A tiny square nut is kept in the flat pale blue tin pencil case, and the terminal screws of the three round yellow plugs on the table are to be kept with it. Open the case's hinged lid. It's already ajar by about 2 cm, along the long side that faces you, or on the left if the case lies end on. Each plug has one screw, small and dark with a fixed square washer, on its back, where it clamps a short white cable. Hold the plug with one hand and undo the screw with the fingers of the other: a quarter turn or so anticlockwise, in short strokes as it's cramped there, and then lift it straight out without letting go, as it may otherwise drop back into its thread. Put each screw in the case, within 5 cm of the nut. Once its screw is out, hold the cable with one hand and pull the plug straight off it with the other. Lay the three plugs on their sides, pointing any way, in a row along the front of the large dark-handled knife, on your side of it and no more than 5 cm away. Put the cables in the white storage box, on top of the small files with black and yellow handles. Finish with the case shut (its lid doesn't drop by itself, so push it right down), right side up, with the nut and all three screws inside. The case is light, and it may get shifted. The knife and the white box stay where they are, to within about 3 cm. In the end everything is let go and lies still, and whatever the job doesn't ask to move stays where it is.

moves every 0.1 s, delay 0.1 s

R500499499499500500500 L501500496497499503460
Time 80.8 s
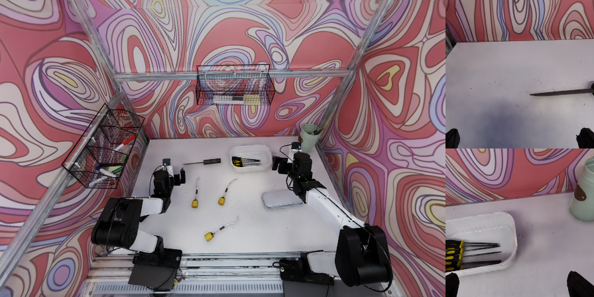C549 R569667385498544590599511497095 L429691389494534594600506504095

R501499498498499500500 L503500491495498506460
R502493497 L513488485495499511460
R503485498498499500500 L522473482497501515460
R505473499 L535460479501504518460
R508462500 L541455478502505521473
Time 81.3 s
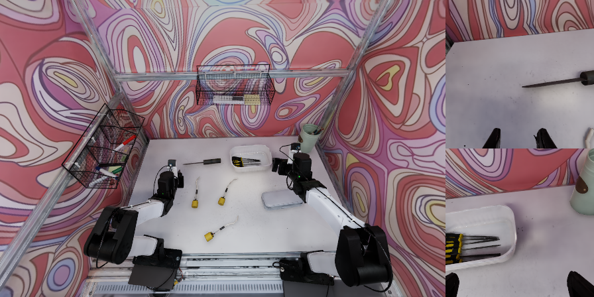C549 R569669384498548588599511497095 L436687384494537593599514501019

R509459500504500500500 L550458476503506522489
R508462500504500500500 L552462475503507523500
R506470500503500500500 L555468475503507523500
R505474501503500500500 L555470475504508523500
R504480500503500500500 L559475474505509523500
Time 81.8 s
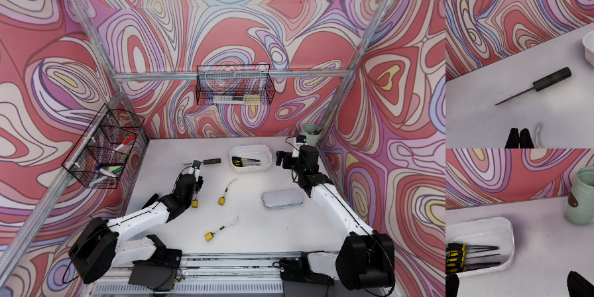C549 R571658384498546589599511496095 L464671374506531595592536483000

R503483500503500500500 L562482474504509523500
R502485500503499500500 L564490474504510524500
R502484500504499500500 L565492474504511523500
R502484500504500500500 L565497474505511522500
R502483500504500500500 L566501473505512522500
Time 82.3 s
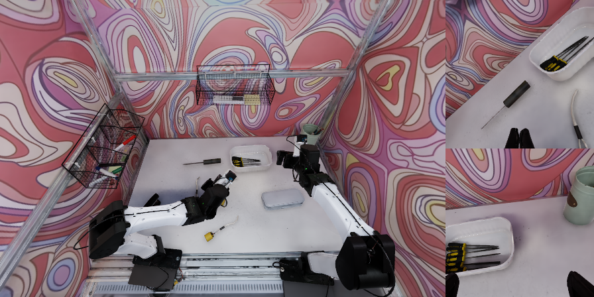C549 R572658384498547588599511496095 L495667361519530594573559466000

R501485500504500500500 L567507473505512522500
R501489501 L567511473504512522500
R500496500 L566516474504512521500
L565521474504512521500
L563527474505512521500
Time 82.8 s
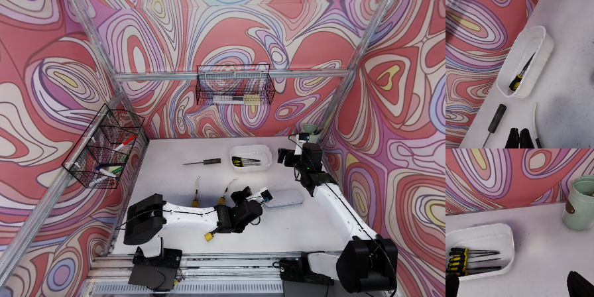C549 R572654384498544590599512496095 L523673350529533590549575456000

L562531474505512521500
L560535474505512520500
L559537476504512519500
L554540479504510516500
L550543482503510515500
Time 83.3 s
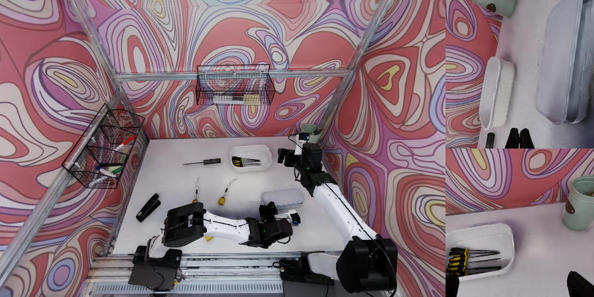C549 R572654384498544590599512496095 L550687338537537585522586453000

L537538488502508511500
L527532494502506509500
L514519500501503506500
L508509503501502503500
L504502503
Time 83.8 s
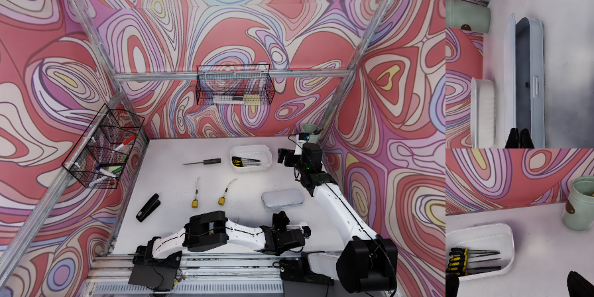C549 R572654384498544590599512496095 L564703334539540583505589455000

L503500501
L504500500
L504500500
L504500500
L503500500
L503500500
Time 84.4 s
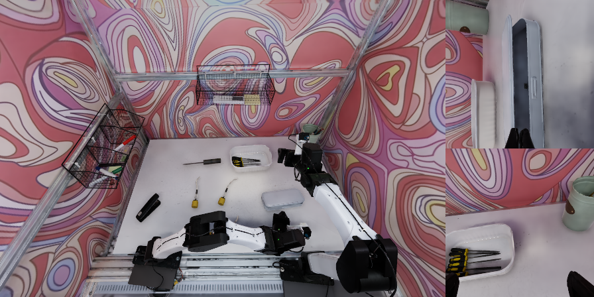C549 R572653384498543590599512496095 L564703334540540582503589455000

L503500500
L502501500
hold
hold
hold
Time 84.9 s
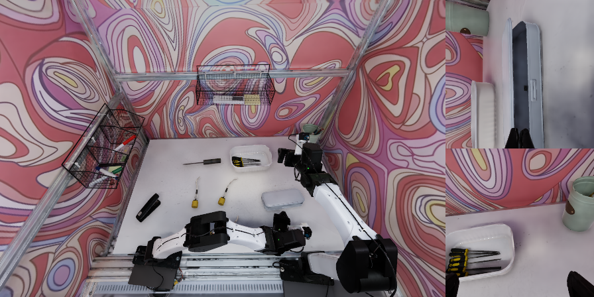C549 R572653384498543590599512496095 L565703334540540582503589455000

hold
L501500502
L502501504500500499500
L503504509
L502507514
L501510520
L499512523
L499511523
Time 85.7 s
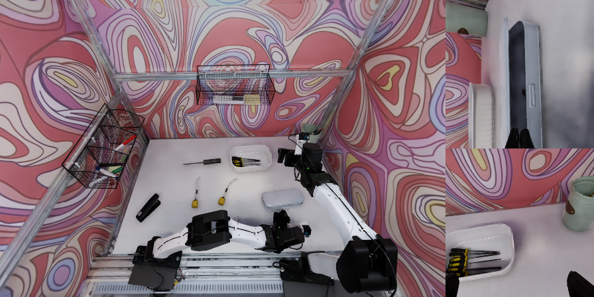C549 R572653384498543590599512496095 L566706337540540582504589455000

L498511521
L497509517
L496510515
L494510511500499501500
L493512508
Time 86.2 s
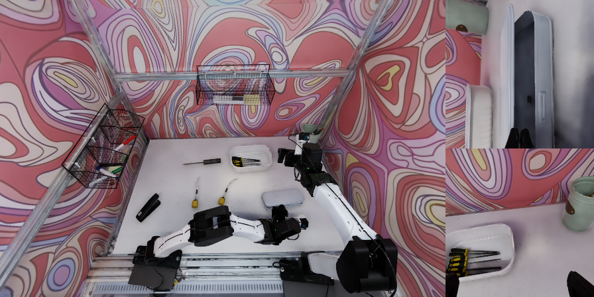C549 R572653384498543590599512496095 L566707345541539583506589455000

L492511505500499503500
L493509503
L493507503
L493507503
L493507503
L494507503
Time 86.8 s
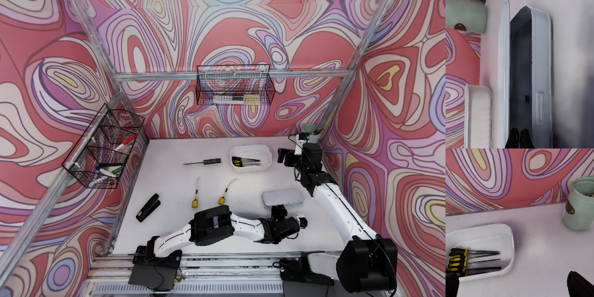C549 R572653384498543590599512496095 L566709345540539583505589455000

L495504502
L498502501
hold
hold
hold
L499502500494501501540
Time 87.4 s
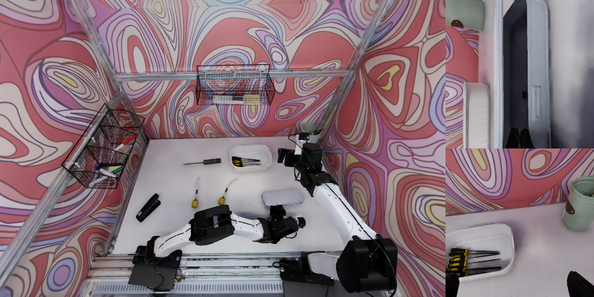C549 R572653384498543590599512496095 L565710346539540583505589455000

L498504501488503503540
L497504503480504503540
L493513501474505506540
L492512502470505506540
L490517500467506506531
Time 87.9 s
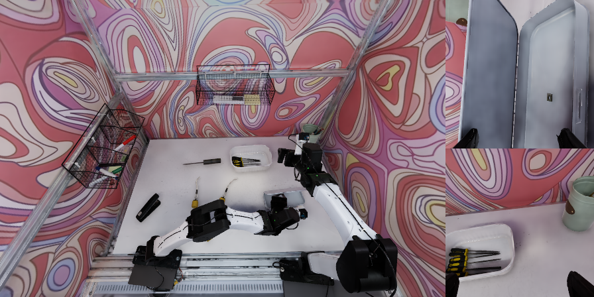C549 R572653384498543590599512496095 L566703351541542581512586450064

L488523497466506506515
L487523495466505506506
L487524494466504505500
L487522495467503504500
L489518499474500503500
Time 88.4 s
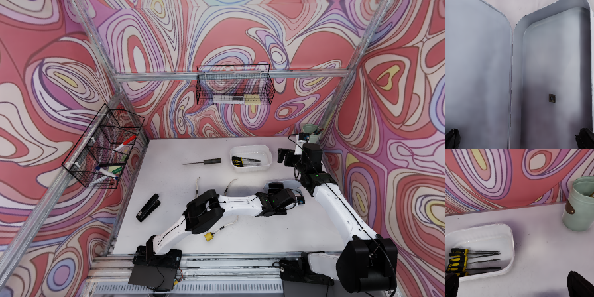C549 R572653384498543590599512496095 L566704357545564562511565425094

L492514504481498501500
L495511500487498501500
L497509496491499502500
L497508493494500503500
L498508493495500503500
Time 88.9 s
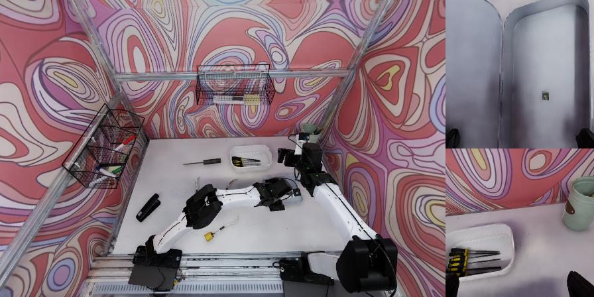C549 R572653384498543590599512496095 L564706360545575549512549414094

L498508493495500502500
L498508493495500502500
L497507494496500502500
L497507495497500502500
L498506496
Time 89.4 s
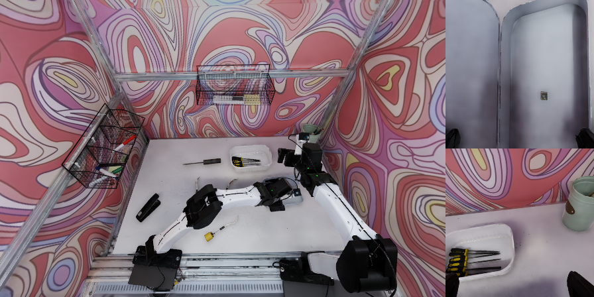C549 R572653384498543590599512496095 L564706359545576547513546412094

L498506497
L498505498
L498504499
L498504500
L499503500
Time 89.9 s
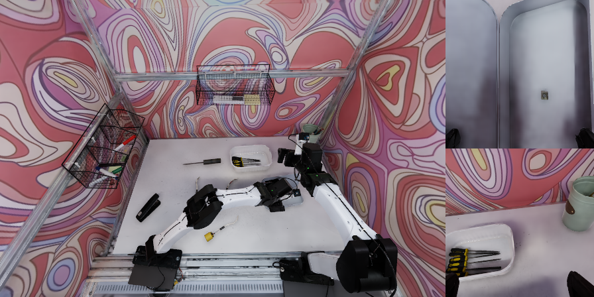C549 R572653384498543590599512496095 L563707358544577546512545412094

L499502500
hold
hold
hold
hold
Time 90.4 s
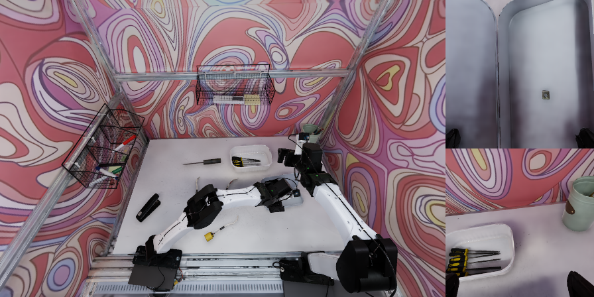C549 R572653384498543590599512496095 L563708358543578545512545411094

R500500500500500500460 L500499501501500500462
R500500500500500500460 L500499501501500500462
R500500500500500500460 L501497501501500500479
R500500500500500500470 L503489502
R500500500500500500478 L505482500502500497500
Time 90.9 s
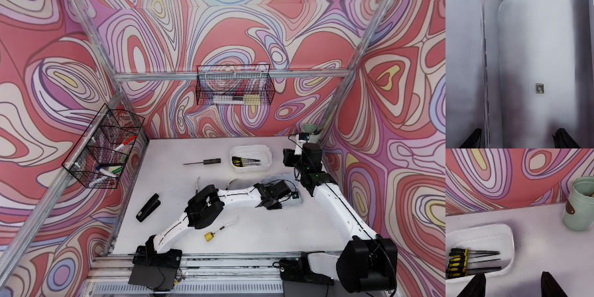C549 R572653384498543590599512496040 L561712358540580544510544411056

R500500500500500500493 L504479498
L505468494500500496500
R499500500500499500500 L506457492500500493500
R493501499500495500500 L500447489497500487500
R487501497500491500500 L495435488495499481500
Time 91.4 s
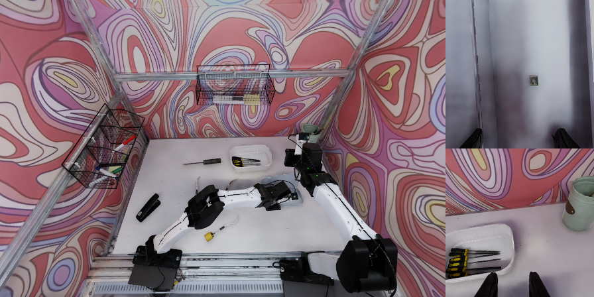C549 R572653384498543590599512497027 L559713356538582542508542410056

R471508486501479498500 L476433491492498475500
R458516476501468496500 L466435494490498471500
R444525459502456494500 L451444501489497469500
R435523449505448493500 L446448506489496469500
R431525444506444492500 L445451504491498468500
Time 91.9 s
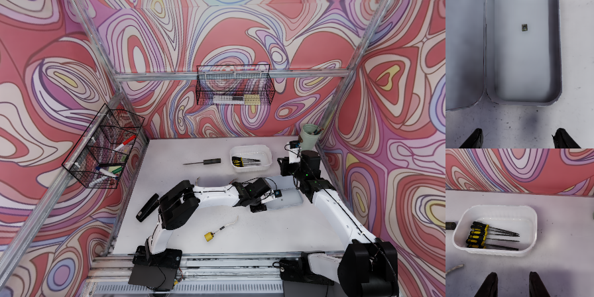C549 R561663377473547584596510525027 L539704350549582531516526405056

R432527443506443492500 L447451500493499467500
R432531442505443491500 L447452497495502467500
R434536439504444491500 L446454496496503467500
R436542438502445490500 L444455496499504468500
R439547438500446490500 L442458495501505469500
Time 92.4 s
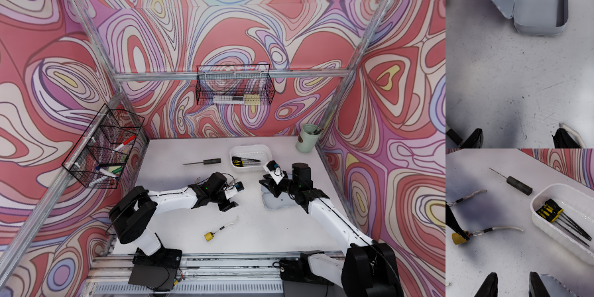C549 R537675358432550553561498579027 L507699349567571523529504404056

R442547437499446490500 L446462497505504473500
R444545437499446491500 L449466499507504476500
R445538440499446492500 L463472504509502483500
R445533443500446493500 L472478508510499489500
R449529447499450494500 L489481505509501493500
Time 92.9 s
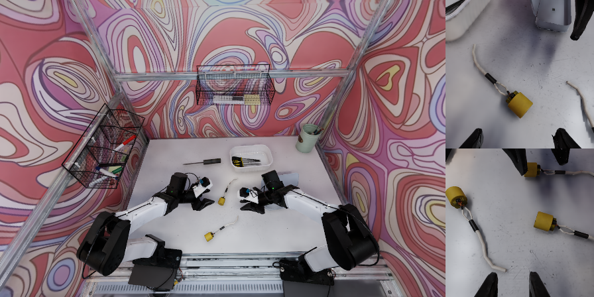C549 R515695338422562504503498600027 L482694351579555528537494407056

R454528448498454494500 L498482502509503495500
R466519460497465496500 L502481502509504496500
R475511471497475498500 L503481502508503496500
R490502482496486499500 L503482503508502496500
R498498486495493500500 L502482503508502496500
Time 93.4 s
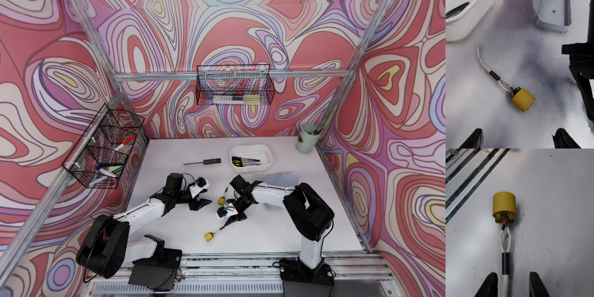C549 R495707324436569466450497587027 L479694351580552529537494407056

R503497488494497499500 L502485503507502497500
R503497489494498499500 L502490503505501498500
R503497489494498499500 L501495502
R503497489494498499500 L501496502
R502497490494498500500 L501498501
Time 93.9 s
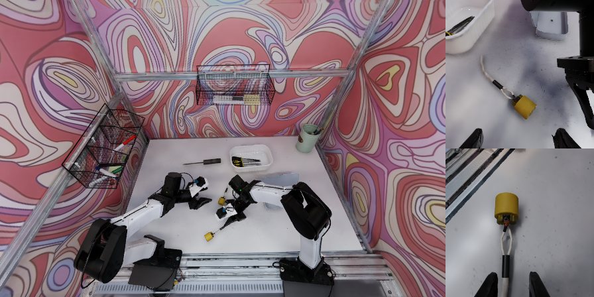C549 R494707323437569464447496585027 L479690351582548530535499406056

R501497493495499500500
R500498496497499500500
R500499498
hold
hold
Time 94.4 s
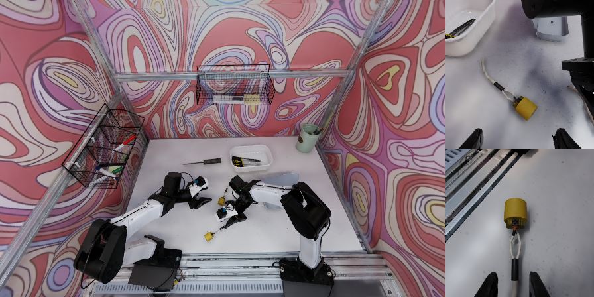C549 R495706321438567460446500584027 L479689352582547531535500406056

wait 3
R497503502501501501500
R495505504502501501500
R493512503
R492518503
R493521500
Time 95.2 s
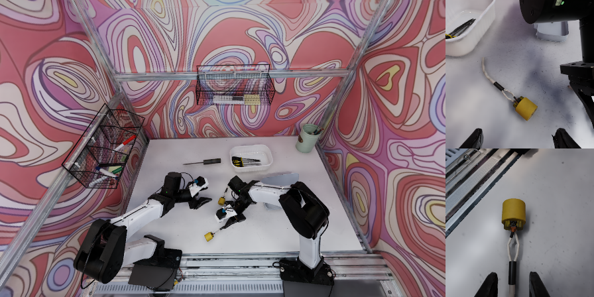C549 R493707321438567460445499583027 L479689352582547531535500406056

R495522498
R498517497
R501514496499502498500
R502509498
R503507499
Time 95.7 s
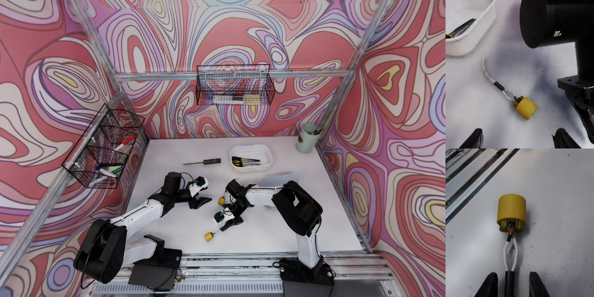C549 R491713320438567459444499583027 L479689352582548531535500406056

R503506499
R503506499
R503506499
R503506499
R503506498
R503504499
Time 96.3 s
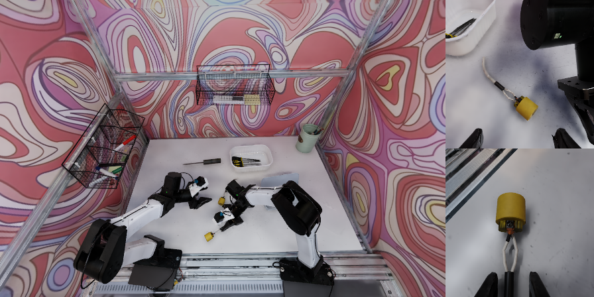C549 R491714320438567459445500584027 L479689352582548531535500406056

R502503500
R501502501
hold
hold
hold
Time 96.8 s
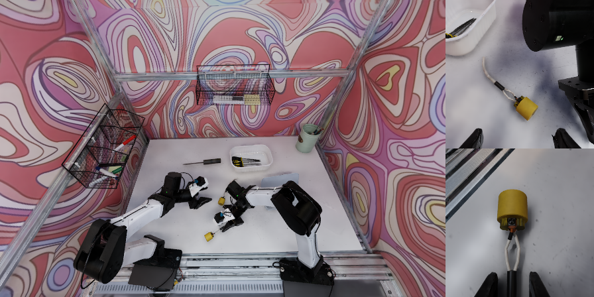C549 R492715320438567460446501584027 L479689352582548531536500407056

R501500500500500500474
R500500500500500500474
R500500500500500500490
R500500500500500500494
R500500500500500500494
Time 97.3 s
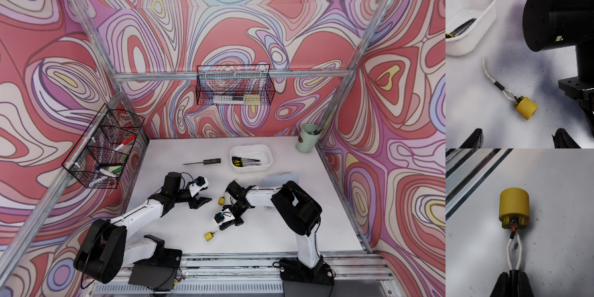C549 R492715320438568460446501584007 L479689352582548531535500407056

R500500500500500500494
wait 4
R501496500 L504501495500506499500
R502491500499501499494 L509502490500512499500
R509482509500508499494 L518506484500521499500
R517473519500515500494 L526510479500529499500
R535466534501528500494 L530514477500532499500
R548461549503539502494 L530515476500532498500
R555464553503543502494 L523513481500525498500
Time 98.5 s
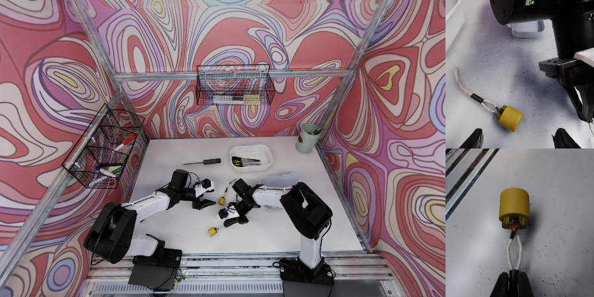C549 R497712322436569466456504590007 L485692349587548514516499401056

R553468552503542502494 L516510487500518499500
R539475540503531502494 L508505490500511499500
R527480529503522503494 L504503492499508499500
R513485517503512503494 L502502492498506499500
R505487511503506503494 L502503492497505499500
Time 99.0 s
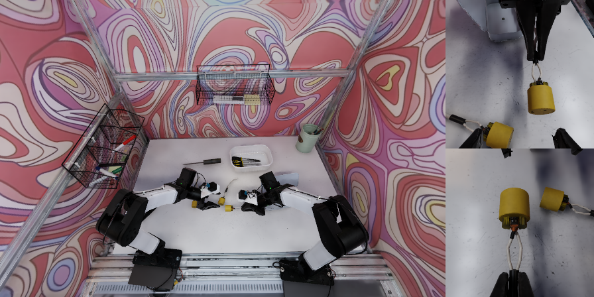C549 R517704338428570500503503600007 L491695346587549498497501400056

R501488509504503502494 L502503492497504499500
R500487508505502502494 L502503492497504499500
R500487508505502503494 L501502494497503499500
R499487508505501503494 L501501496
R499489507505501503494 L501500498
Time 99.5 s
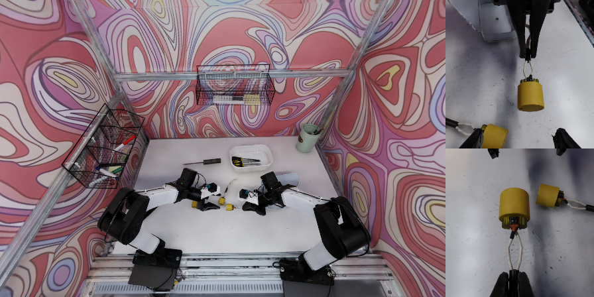C549 R519703339428570503507504600007 L492696345587548494493499400056

R499492505503500502494
R499495503
R499498502
R499498501
R499498501
R499498501
R499498501
R498498501
R498498501
R499498500
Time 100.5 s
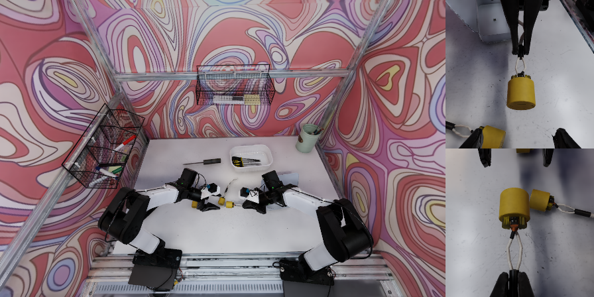C549 R519701341427569505508501600007 L492696344588548493492499400056

hold
hold
hold
hold
L503500503502499500500
L505501505503499499500
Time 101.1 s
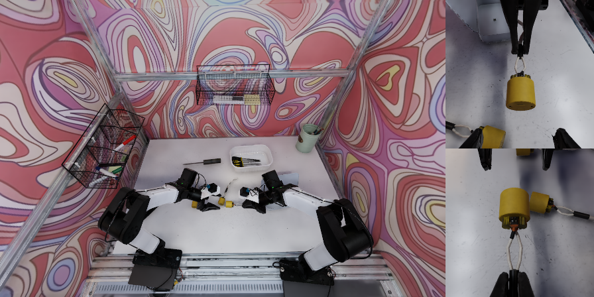C549 R518700341427568505508501600007 L492696344588547493492499400056

L511504504503498499500
L514507503502498500500
L516509500
L516512499499497501500
L513512498499497502500
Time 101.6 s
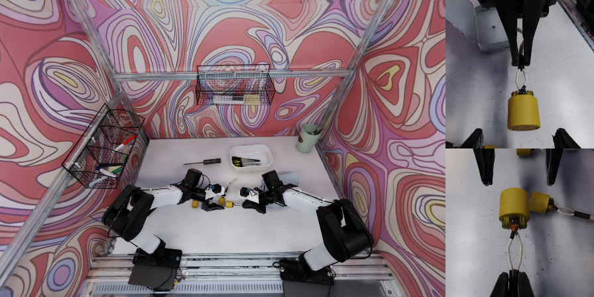C549 R518700341427568505508501600007 L498696344589546492490502400056

L511511498498497502500
L506510498498497502500
L502509498498497502500
L499508499499497502500
L498507499499498502500
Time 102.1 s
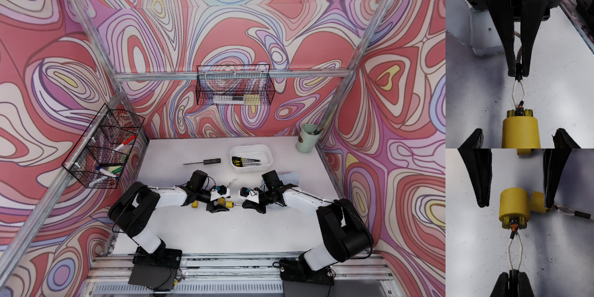C549 R518700340427568505508501600007 L503698343589545491490500401056

L497508499499498502500
L496508499499498503500
L496507499499498502500
L496507499499498502500
L496506499499498502500
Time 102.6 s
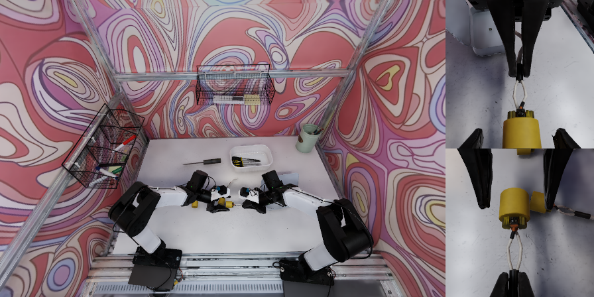C549 R518700340427568505508501600007 L503698343589546491490500400056

L497505499
L499502501
hold
hold
hold
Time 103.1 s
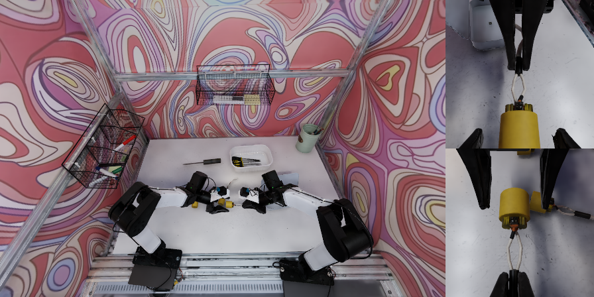C549 R518700340427568505508501600007 L502700343588547492492499400056

L500499500500500500460
L500499500500500500460
L500499500500500500463
L500500500500500500470
L500499500500500500470
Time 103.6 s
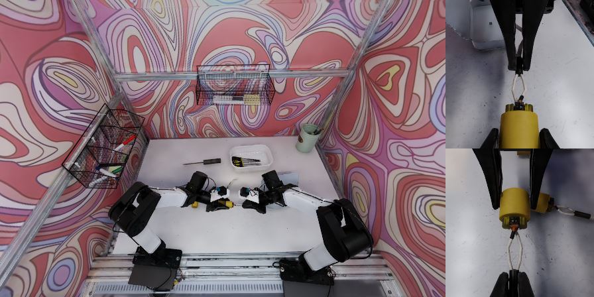C549 R518700340427568505508501600007 L502700343588547493492499400030

L500499500500500500470
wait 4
R500500500500501500514
R500500500500500500511
R500499500499501500509
R500498499
R497490503501502502500 L500499501501500500490
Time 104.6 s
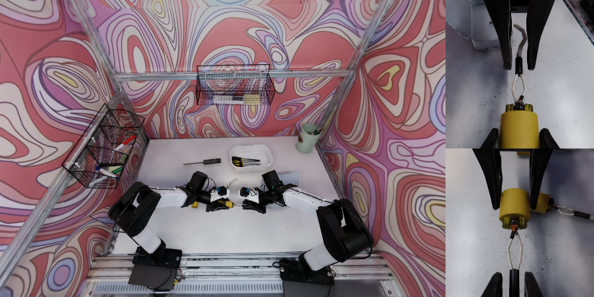C549 R518700341427568505508501600018 L502700343588548493492499400030

R495482506502503505500 L501499502502499500490
R490472512506509512500 L501498502502498499490
R485465516509514518500 L501498502503497499490
R483468512510521526500 L501498500503498499490
R483475506508526531500 L501496499503498499490
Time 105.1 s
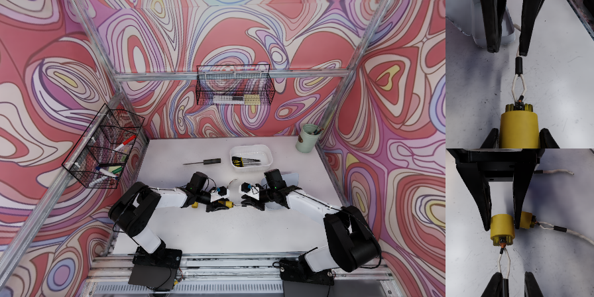C549 R517693344422561514514495599018 L502701343587548494494499400030

R481480503508524532500 L502494500504499498490
R480476508511522532500 L501494501504499498490
R483482511510517523500 L501495501503500498490
R487495508505512515500 L502495501503500498490
R493502505501508508500 L502495501503500498490
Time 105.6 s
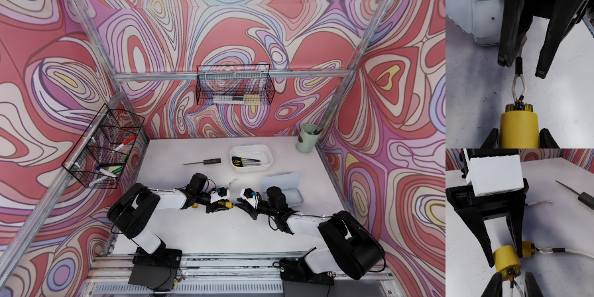C549 R509691341413533536538498593018 L502701342587549496495499400030

R497506502499505503500 L502495501503500498490
R500506501499504501500 L501495501502500498490
R501506501499504500500 L501497501
R501507500499503500500
R501507500499503500500
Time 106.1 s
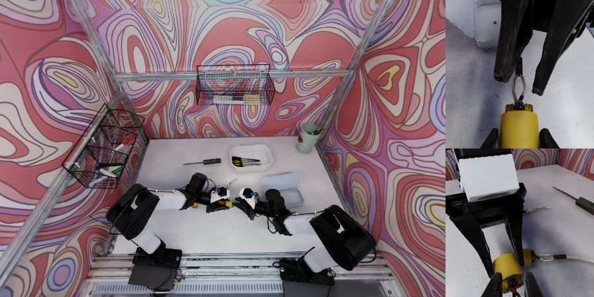C549 R508691342412529539540500592018 L502700343588548497496502400030

R501507500499503499500
R502507500500503499500
R502507500
R502505500
R501502500
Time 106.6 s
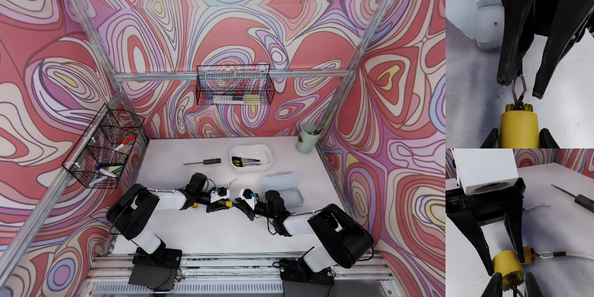C549 R508692342413529540542500591018 L502700343588547497496502400030

hold
hold
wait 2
R498500500
R496501501501501501500
R495503500500500501500
